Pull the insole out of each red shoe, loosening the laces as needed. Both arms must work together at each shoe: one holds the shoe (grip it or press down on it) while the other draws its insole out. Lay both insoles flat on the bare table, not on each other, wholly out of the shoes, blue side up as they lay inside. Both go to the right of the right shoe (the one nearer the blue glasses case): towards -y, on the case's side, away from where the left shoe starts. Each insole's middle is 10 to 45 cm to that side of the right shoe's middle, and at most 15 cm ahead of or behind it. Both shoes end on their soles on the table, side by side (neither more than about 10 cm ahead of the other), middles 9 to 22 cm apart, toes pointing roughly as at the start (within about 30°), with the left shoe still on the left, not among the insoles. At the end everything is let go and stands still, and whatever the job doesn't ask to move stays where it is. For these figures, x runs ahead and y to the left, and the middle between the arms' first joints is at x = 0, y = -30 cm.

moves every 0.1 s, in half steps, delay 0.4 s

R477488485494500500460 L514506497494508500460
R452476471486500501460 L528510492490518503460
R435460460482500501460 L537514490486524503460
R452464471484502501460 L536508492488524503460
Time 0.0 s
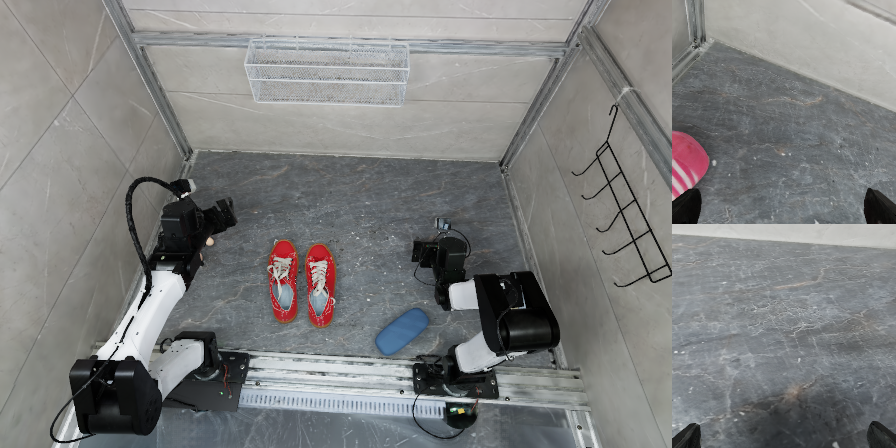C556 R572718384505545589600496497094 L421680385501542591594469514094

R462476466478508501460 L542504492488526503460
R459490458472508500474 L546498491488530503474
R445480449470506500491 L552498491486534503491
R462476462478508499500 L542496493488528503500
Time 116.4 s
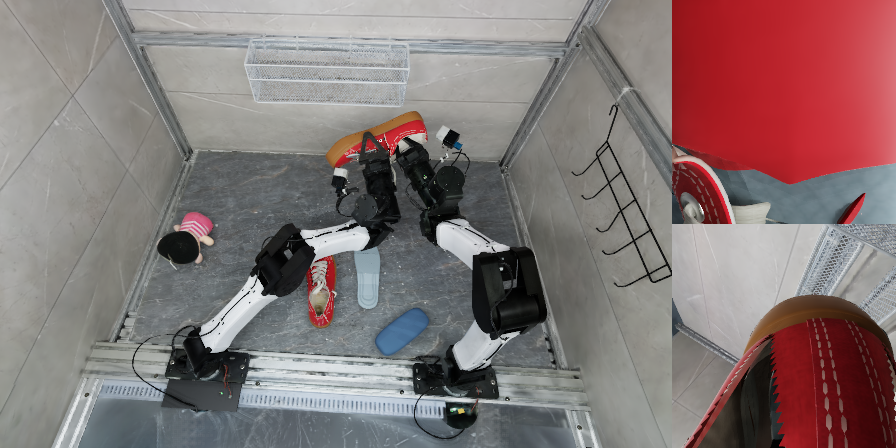C556 R537645413454470584526585545000 L521652414479462590480412458086

R501520478488492503500 L477502515498494496490
R499520478488492503500 L475502516498492496490
R499520480490492503500 L477502513498494494490
R501516482492494500500 L486500505498496494490
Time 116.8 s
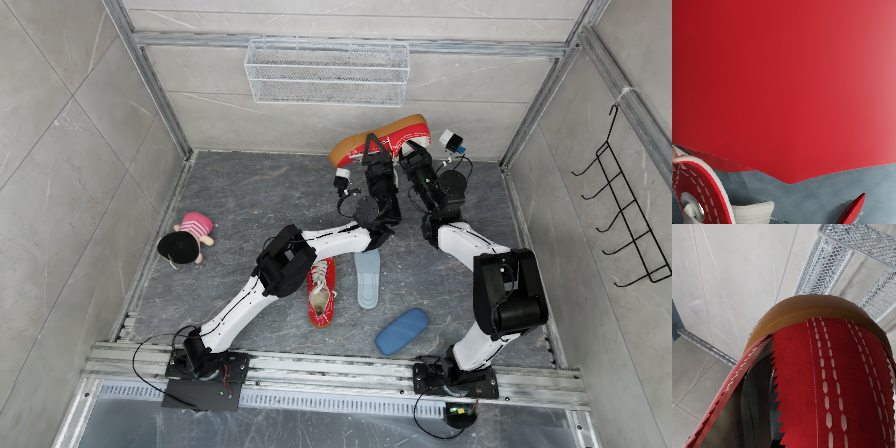C556 R538645412456469584525586545000 L523652414481461590481411457086

R503512488494496500500 L502502492498500494490
R504506494 L507502486498502494490
R502504498 L509500485500502494490
R502504500 L509500487
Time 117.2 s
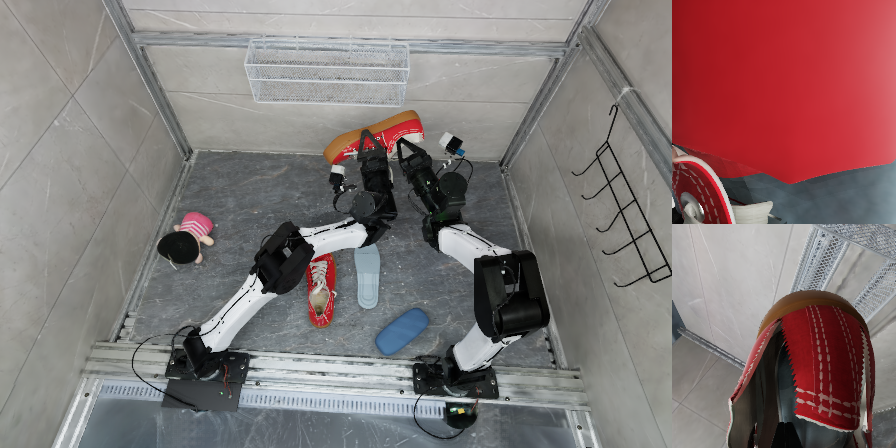C556 R538647410454471584523588543000 L518652418478461589484411457086

L507498490
L506496494
L502496496
L500496498
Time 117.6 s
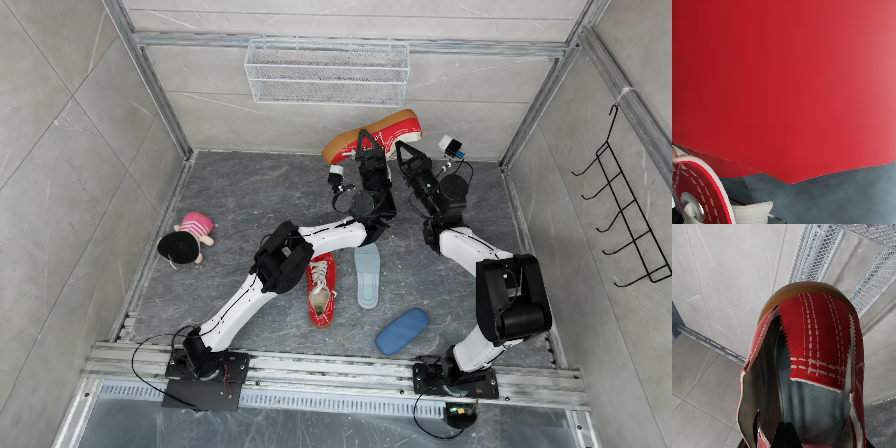C556 R538648409453473584522588541000 L518653417477462590482411458086

L500496498
hold
hold
hold
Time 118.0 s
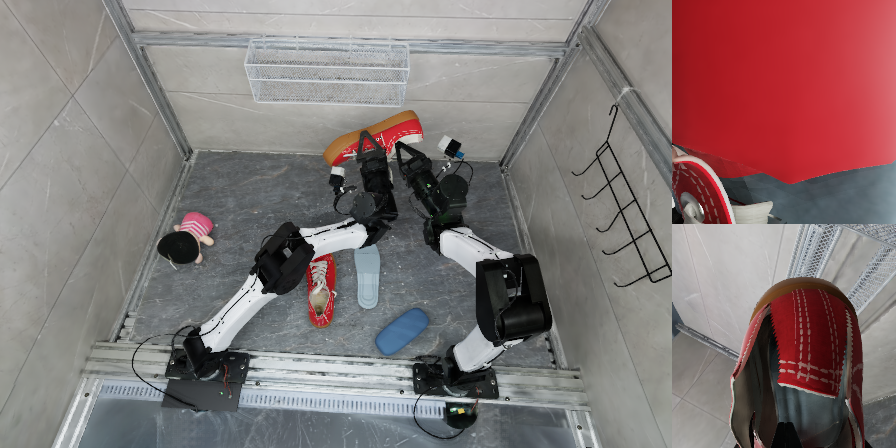C556 R537648409452473583522589541000 L519653416477462590481411458086

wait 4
R500502504
R500504508
R499508512500500500525
R499510514500500500525
R497510516498500500517
R495508516
R493506518
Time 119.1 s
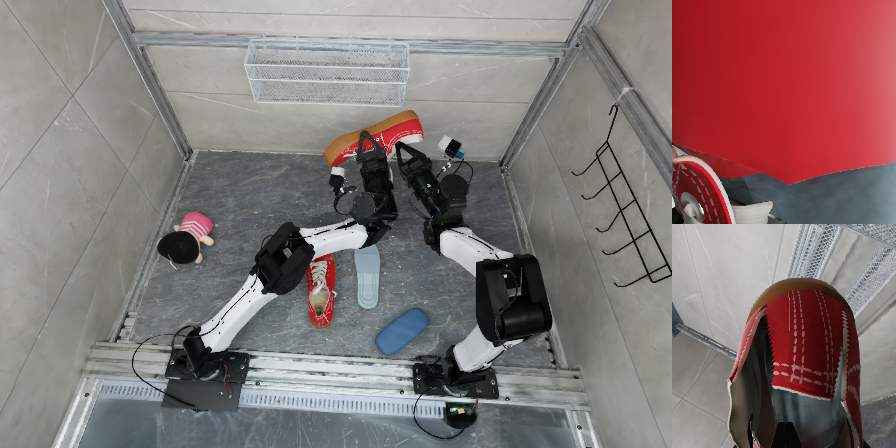C556 R538648409452473584522588541007 L519652416477462590481411458086

R491506523
R488504527
R486504531
R488502531
